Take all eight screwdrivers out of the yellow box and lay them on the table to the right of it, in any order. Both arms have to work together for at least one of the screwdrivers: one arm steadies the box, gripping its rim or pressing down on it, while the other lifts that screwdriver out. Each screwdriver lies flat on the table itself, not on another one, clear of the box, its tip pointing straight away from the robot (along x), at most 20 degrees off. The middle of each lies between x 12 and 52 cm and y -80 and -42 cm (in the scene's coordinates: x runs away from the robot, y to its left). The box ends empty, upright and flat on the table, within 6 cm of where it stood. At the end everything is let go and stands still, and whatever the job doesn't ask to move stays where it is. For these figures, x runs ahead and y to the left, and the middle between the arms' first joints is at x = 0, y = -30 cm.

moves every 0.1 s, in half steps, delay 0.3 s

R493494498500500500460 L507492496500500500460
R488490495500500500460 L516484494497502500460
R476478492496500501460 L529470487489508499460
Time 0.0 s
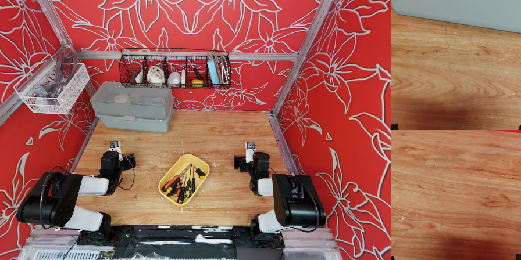C549 R567698385493545589599494511093 L413699384487549586599500515094

R471466491494502503467 L538456485483512499480
R462456488484506503476 L542454484472518499489
R458452489477508505492 L547470474460524498500
R451454485464510505500 L549492461448530499500
R452466473454514506500 L552502453442534498500
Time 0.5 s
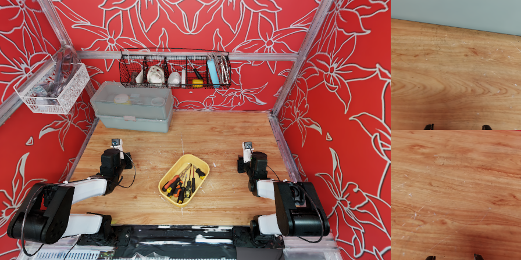C549 R562696383491547588599495513025 L417693383491551586600500510036

R449480465446516506500 L555502448441536500500
R450488456445516504500 L557498446442538501500
R451492452443518503500 L559500446442538501500
R450496451443518503500 L559504444442538501500
R450500451443518503500 L560506441442538501500
